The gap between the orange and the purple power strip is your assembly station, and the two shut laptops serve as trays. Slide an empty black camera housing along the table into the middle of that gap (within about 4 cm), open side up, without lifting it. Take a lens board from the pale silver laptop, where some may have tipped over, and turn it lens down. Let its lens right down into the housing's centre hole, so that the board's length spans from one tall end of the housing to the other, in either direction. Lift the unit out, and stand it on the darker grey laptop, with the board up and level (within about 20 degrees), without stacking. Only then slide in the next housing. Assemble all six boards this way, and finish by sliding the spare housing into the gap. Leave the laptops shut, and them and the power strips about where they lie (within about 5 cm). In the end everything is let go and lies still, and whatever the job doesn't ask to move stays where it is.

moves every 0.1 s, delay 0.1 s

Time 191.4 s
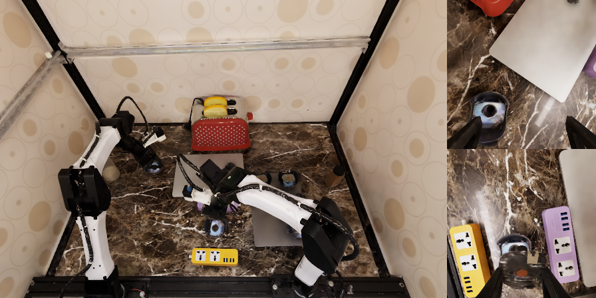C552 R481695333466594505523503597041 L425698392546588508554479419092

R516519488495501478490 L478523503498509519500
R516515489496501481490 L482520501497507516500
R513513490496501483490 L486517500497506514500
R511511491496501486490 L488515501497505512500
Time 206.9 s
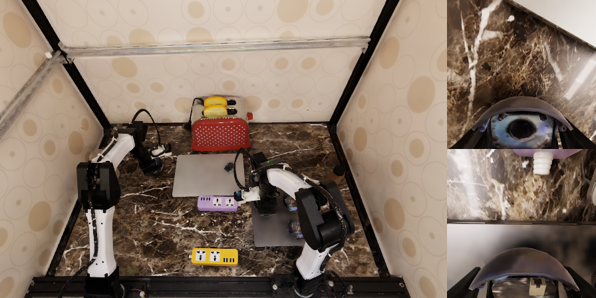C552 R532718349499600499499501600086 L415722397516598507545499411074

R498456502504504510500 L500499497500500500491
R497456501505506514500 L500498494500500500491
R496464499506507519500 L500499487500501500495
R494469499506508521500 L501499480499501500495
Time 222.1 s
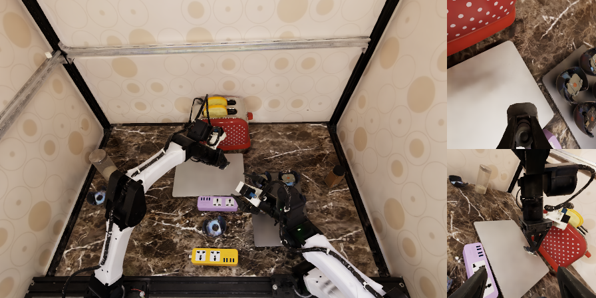C552 R505672348427515566553452570075 L493698389558579521576457452015

R488495501518507495500 L483464460474497483490
R488495501517507495500 L483461461475497483490
R489493500518507495500 L484458461475497482490
R489490500519506496500 L484457461475498482490
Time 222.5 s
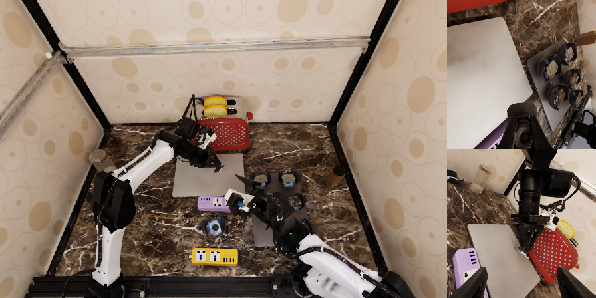C552 R499672347428510569551441562075 L488692382567574509572439465015

R489491500519506496500 L484458460475498482490
R489491499518506496500 L483458460475498482490
R488489498518506496500 L483459459474498482490
R488488499518506497500 L483458460474498481490
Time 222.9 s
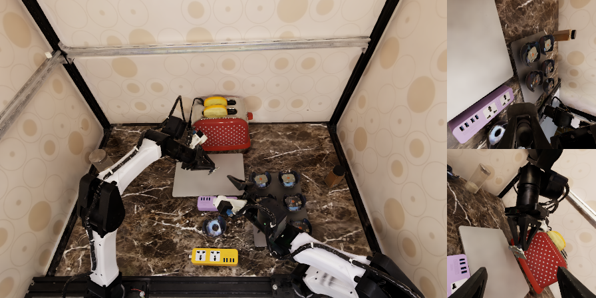C552 R492670346429503571547427550075 L483683373578562496561422485015

R489489501517506498500 L483457460474498481490
R489488502517506498500 L484458462475498482490
R489484502517505499500 L486459464477498483490
R485480508515504501500 L489464469481499485490
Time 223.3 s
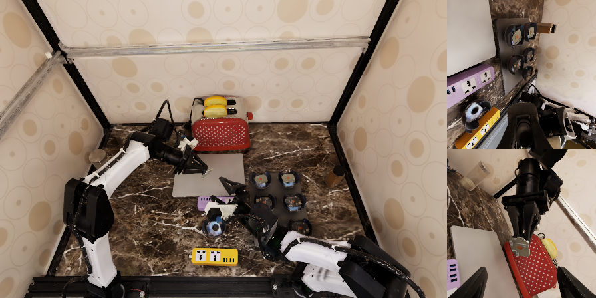C552 R487671345430499572542418539075 L478674365587548487549413505015

R482477513513504502500 L492471474485499488490
R484477513511504504500 L494476480489500491490
R488480512508503504500 L496481485492500494490
R491484511506502504500 L497483488495500495490
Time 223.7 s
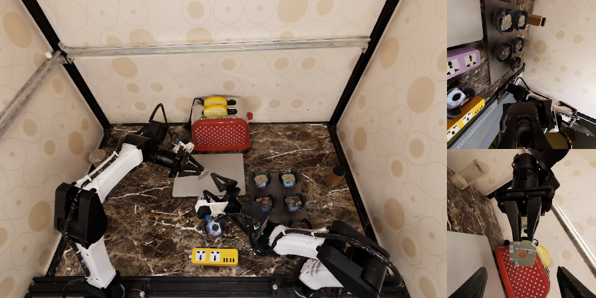C552 R481669349432494573540414531075 L476670360591538484541410516015

R492487511504502504500 L496485489495500496490
R494489510503501504500 L496486489496500496490
R495491508502501503500 L496486490497501496490
R497492507502501503500 L496486490497501496490
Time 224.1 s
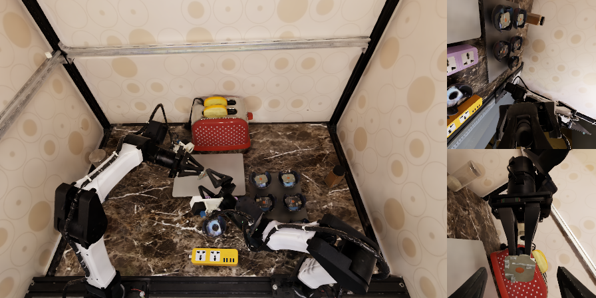C552 R477666351432491573541413528075 L476669360591537483540410518015

R497493507502501503500 L497487491498500497490
R496495508 L498491493
R496495508 L499496496
R497494506502501503500
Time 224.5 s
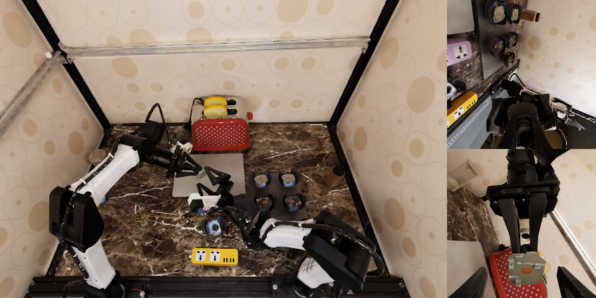C552 R476666353432491573542414528075 L475665358592534483537409519015

R499494504502500503500 L500504501
R500495502 L500504501
R501495502502500502500 L500504501
R500495501502500503500 L500504502
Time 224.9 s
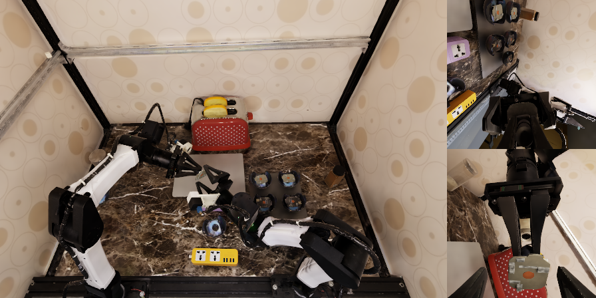C552 R475666354433491573542414528075 L475665357593534483537409519015

R500495501502500503500 L500504501
R500495501 L500503502
R501496500 L500503501
R501497500 L500503502
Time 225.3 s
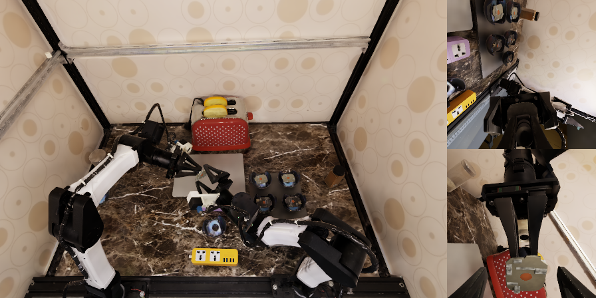C552 R475665355433489573543414527075 L475665357593534483537409520015

L500503502
L500503501
L501503501
L501503501
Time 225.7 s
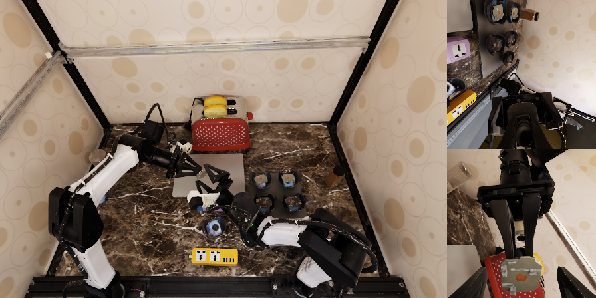C552 R475664355433487573544414526075 L475665357593534483537409520015

L501503501
L501502501
hold
hold
hold
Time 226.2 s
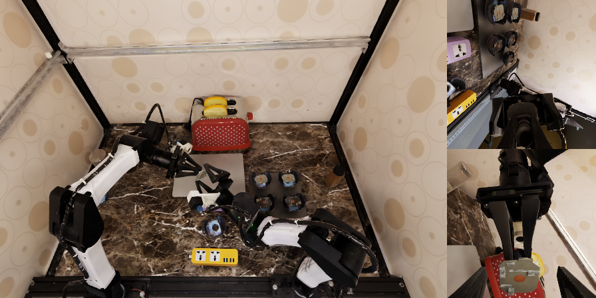C552 R475664355433487573544414526075 L475665357593534483537409520015

hold
R500501500499500499491
R500502500499500499491
R499502500499500499482
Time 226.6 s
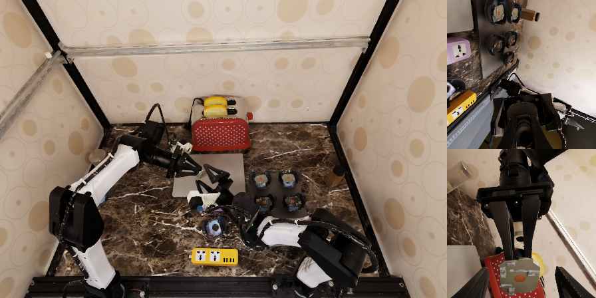C552 R475664355433487573544414526072 L475665358593534483537409520015

R500501500499500500482
R500500500500500500482
R500499500500500500482
R500499500500500500482
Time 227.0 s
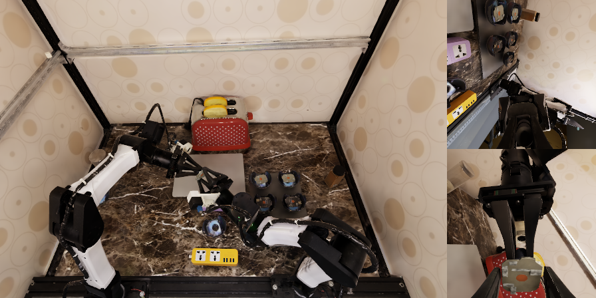C552 R475665355433488573544414526043 L475665358593534483537409520015

R500499500500500500482
R500498500500501500482
R500498500500501500491
R500498500500501500491
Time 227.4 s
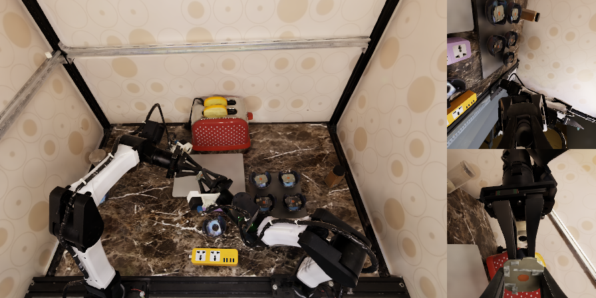C552 R475665355432489573543414527037 L475665358593534483537409520015

R501498501500501500491
R501498501
R501498501
R500498501
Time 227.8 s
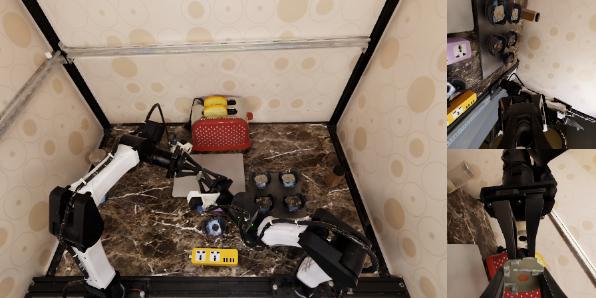C552 R475665355432489573543414527037 L475665358593534483537409520015

R501498501
R501498501
R501498501 L499500500500500500540
R501499501 L498500500500501500540
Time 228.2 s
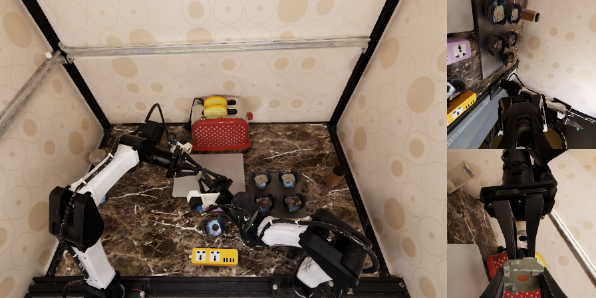C552 R475665355432489573543414527037 L475665358593534483537409520015

R501499500 L492498503500501500540
R501500498 L487495505500501500540
R502501496 L474493511504500501534
R503502494500499499490 L463492514506500502514
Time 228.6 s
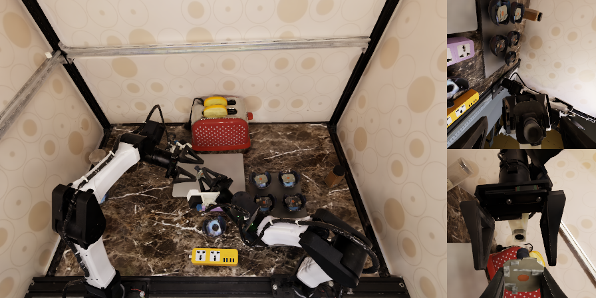C552 R475664355434489574544414526037 L473666359592535482538410520085

R503503494 L470494508505501501500
R504510491496498495490 L469503504509502504500
R505519488491498491490 L468510500513503507500
R505528485486498485490 L463515503519504509500
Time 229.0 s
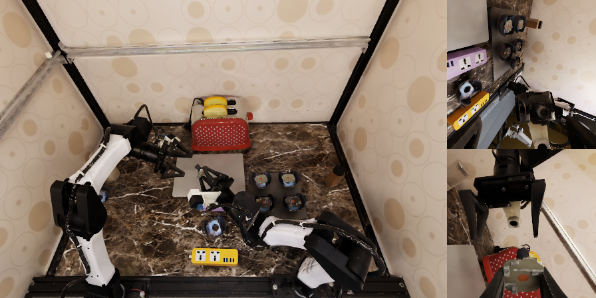C552 R476662355434487574545414525037 L464666364592538486540410515092

R504535483481498481490 L459518508522503511500
R503544484478498478490 L458521507524504512500
R502546486476498476490 L459523505524505513500
R502545486475498476490 L459521502525506514500
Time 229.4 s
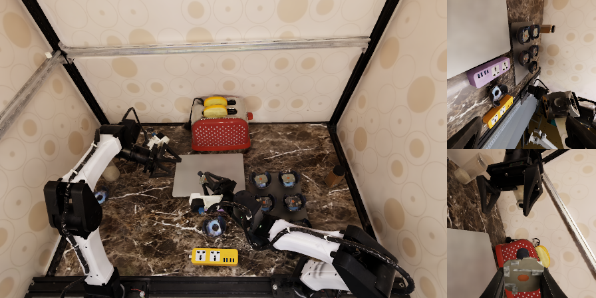C552 R478666350433507574531413537037 L451673366586550492550414496092

R503544484475499477490 L457515502526507515500
R503537486480499482490 L469504500522506511500
R505537485480499482490 L469503500521507511500
R506536485480499482490 L466506498520509513500
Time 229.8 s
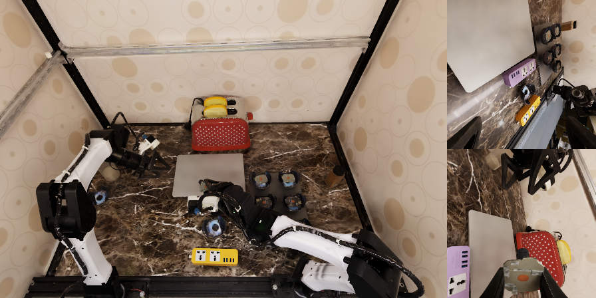C552 R479673347436533569515417554037 L439681367578562498560423478092

R504528487484499486490 L471505498517507511500
R504530486483499485490 L466506497517507512500
R504536484480499482490 L464507496518508513500
R503533485482499484490 L470503497516507511500
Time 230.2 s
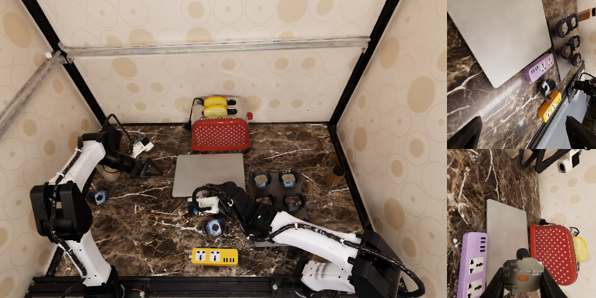C552 R480677345440547565506422562037 L431685367572569502566433466092

R503532484481498484490 L467504496516509512500
R505534482480498483490 L464506495516511514500
R504531483482498485490 L469504494514509512500
R504531481481498485490 L465505492513510514500
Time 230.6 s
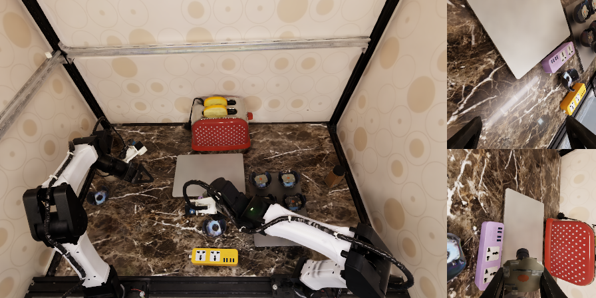C552 R481682343449564558496431572037 L422690366564577505569446453092

R506533479480498483490 L463505490514511515500
R504529481482498485490 L468503491512510513500
R505530480481498485490 L464504489511511514500
R507531478480498484490 L463505488511512515500
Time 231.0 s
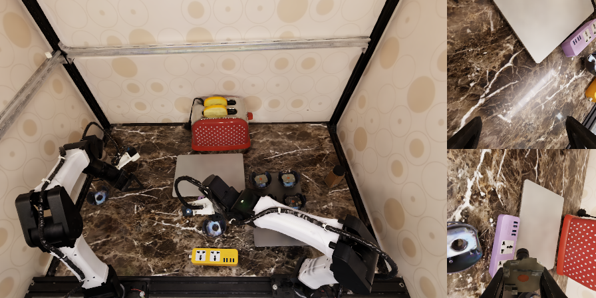C552 R482687341460578547486444581036 L410695363553584508571461441092

R506528479481498485490 L466504488510511513500
R506528478481498485490 L464504485509511513500
R507528477480499484490 L462503484508511512500
R507528477480499484490 L461504482507511512500
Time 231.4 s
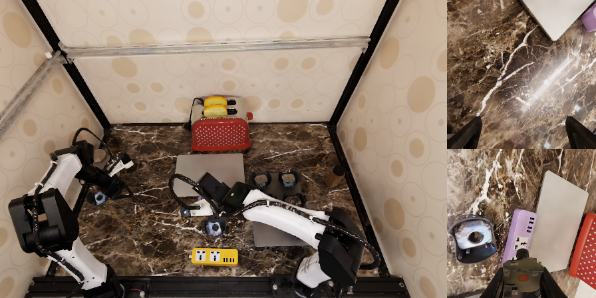C552 R482692339470588537479456588036 L399699359543590509568474432092

R508528477480499484490 L460504481506510511500
R510528475479499484490 L460504481505511511500
R510527475479499484490 L460504481504511511500
R510526475479499483490 L459504490504512511500
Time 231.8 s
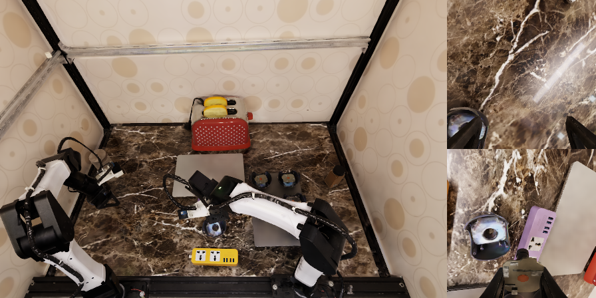C552 R483696336481595525474471592036 L386703353535593509565483426092

R512526475479499483490 L458505499503512512500
R512523476481500484490 L463505505503511510500
R512520477483500487490 L466504513502510509500
R512516479486500489490 L471503516502508508500
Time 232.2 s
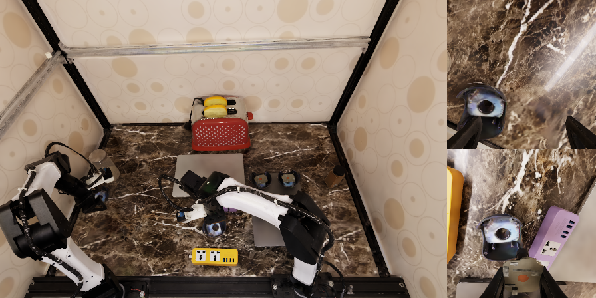C552 R483701334492599513471485595036 L375706353526596508558491419092

R511514481488500491490 L476500517502507507500
R509513482489500492490 L480499514501505505500
R508513483489500493490 L483499511501504504500
R507512484490500493490 L486498507500502503500
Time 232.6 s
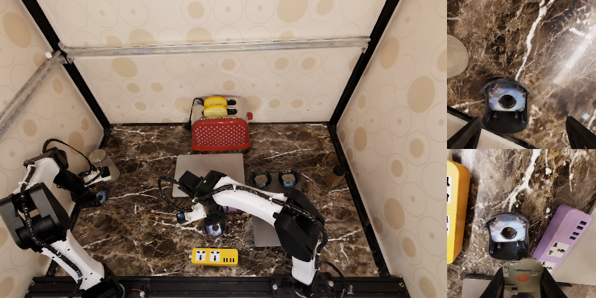C552 R484702332496600509471490595036 L368707358520598508552496415092

R507511485491500494490 L489498505
R507511485491500494490 L490497505500501502500
R507511485491500495490 L490498505
R506511486492500495490 L491498504500501501500
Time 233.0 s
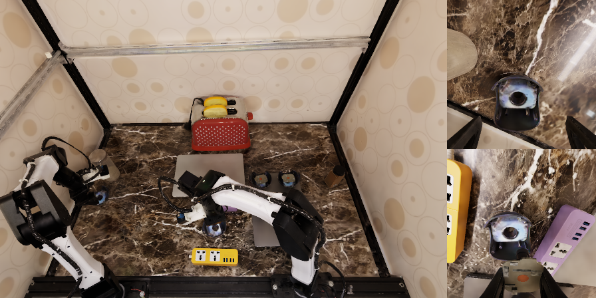C552 R484703332497600507470492595036 L365708360517598508550498413092

R506509488493500495490 L491498504
R504506491495500497490 L493498502
R502502494497500498490 L494497501
R501500498 L496497499
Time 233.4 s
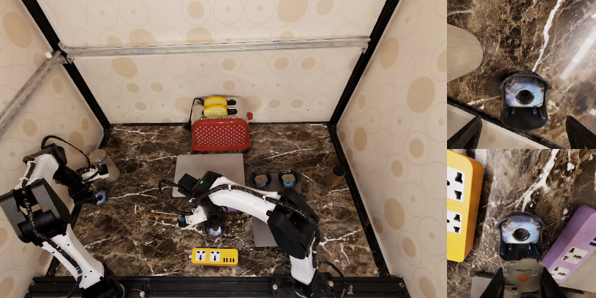C552 R485705329501600501470499595036 L363708362516598508549499413092

L497497499
L498497498
L498497498
L498497498
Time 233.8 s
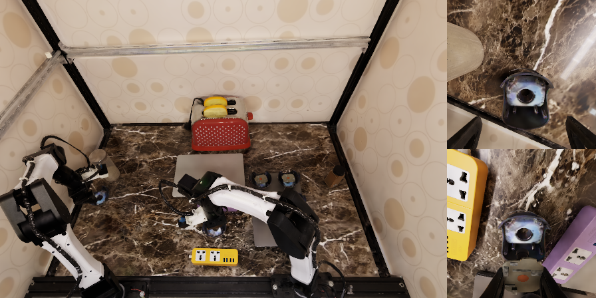C552 R486705328502600500470501595036 L363708362516598508549500413092

L499498499
hold
hold
hold
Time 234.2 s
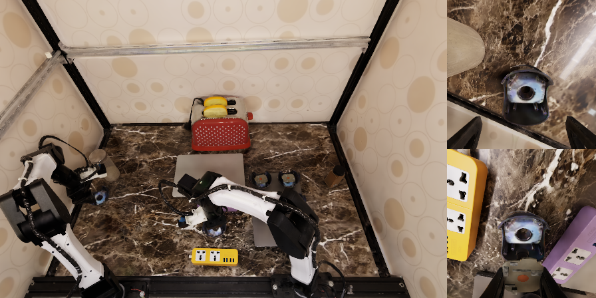C552 R486705328502600500470501595036 L362707362516598508549499413092

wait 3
R498506501
R496511501502500500490
R495514501
R495515500503499500490
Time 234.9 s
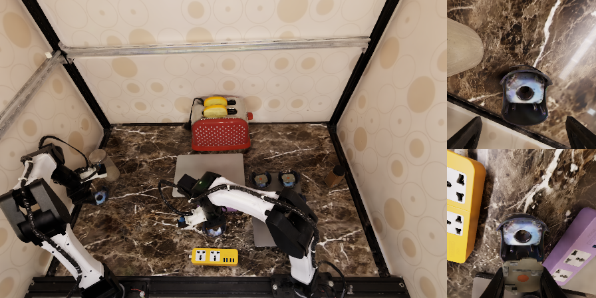C552 R485706329502600500470501595036 L362707362516598508549498413092

R499513499
R501513499
R502513500
R502514500
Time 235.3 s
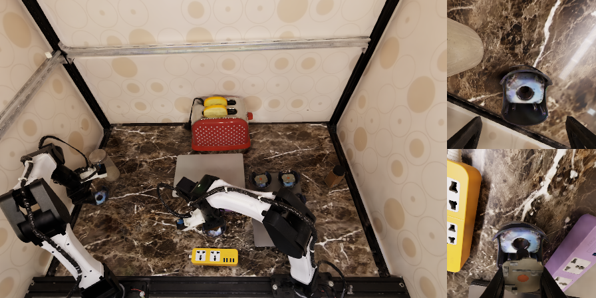C552 R483709329501600502469499595036 L362707362516598508549498413092

R503512499
R503511499
R503510499
R503508499
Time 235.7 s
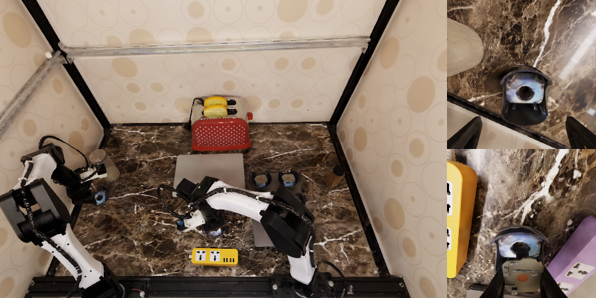C552 R483711329501600502469498595036 L362707362516598508549498413092

R503507499
R503506498
R504506498
R504506498
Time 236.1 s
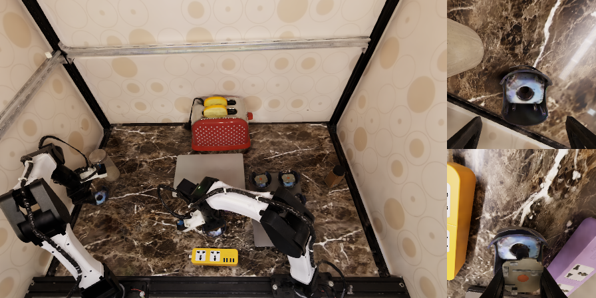C552 R483711329500600502469498595036 L362707362517598508549498413092

R504505499
R502503500
hold
hold
